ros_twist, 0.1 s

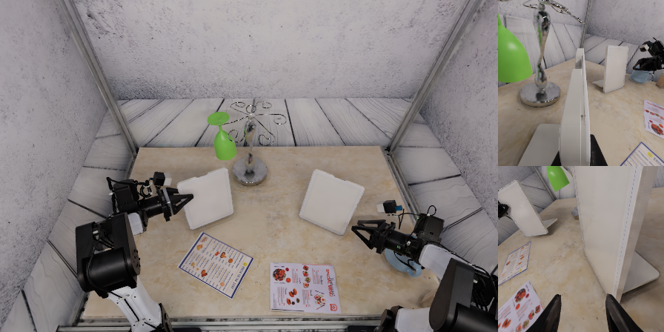R 291 -278 128, 61 72 -32, 61 -69 -40, 43. L 380 260 176, 42 -91 -7, -89 -42 18, 12. Camera -131 73 903, 66 -1 -75, -1 -100 0

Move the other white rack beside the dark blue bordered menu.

right_twist: {linear: {x: -0.107, y: 0.054, z: -0.039}, angular: {x: -0.41, y: 0.44, z: -0.31}}
right_gripper: {position: 0.043}
left_twist: {linear: {x: -0.001, y: 0.033, z: -0.047}, angular: {x: -0.01, y: 0.00, z: 0.08}}
left_gripper: {position: 0.000}
